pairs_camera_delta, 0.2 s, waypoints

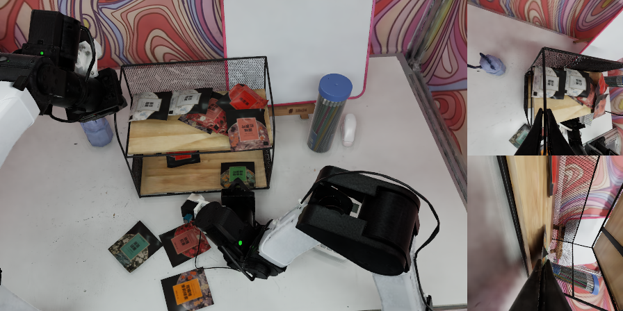R 10 66 867, 0 -60 80, -2 -80 -60, 4. L -213 -98 737, 29 2 96, 92 -26 -28, 4. Camera 790, -1 -57 -82

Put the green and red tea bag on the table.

R: position x=+13 y=+7 z=-28 rotation rx=+2.3 ry=+2.0 rz=+1.3 grip=-3 | L: position x=+0 y=+4 z=+2 rotation rx=-1.2 ry=-0.2 rz=+0.4 grip=-4
